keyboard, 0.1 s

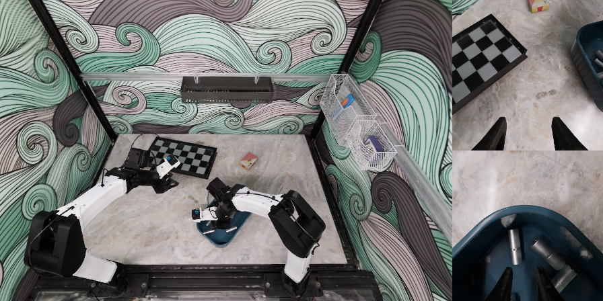R -45 861 340, -38 92 -8, -13 3 99, 27. L -214 750 483, 54 73 42, 59 2 -81, 49. Camera 909, 0 76 65, 100 -1 0

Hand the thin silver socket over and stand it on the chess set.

R> a1 f1 q1 x2
